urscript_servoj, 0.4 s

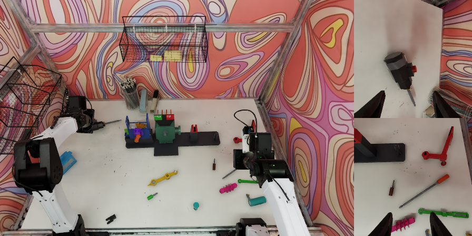R joints 0 53 50 -50 1 0, 257 -309 184, 62 -1 -79, -1 -100 0, 50. L joints 5 110 81 -21 -9 -82, 501 374 109, 61 20 -77, 79 -6 61, 66. Camera -129 -56 880, 64 0 -77, -1 -100 0
servoj([0.0007, 0.9167, 0.8806, -0.8723, 0.0134, -0.0045]) # right
rq_move(117) # right
servoj([0.0815, 1.9139, 1.4086, -0.3741, -0.1500, -1.4340]) # left
rq_move(74) # left

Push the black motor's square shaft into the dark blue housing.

rq_move(116) # right
servoj([0.1499, 2.0668, 1.5998, -0.5984, -0.0707, -1.6737]) # left
rq_move(71) # left
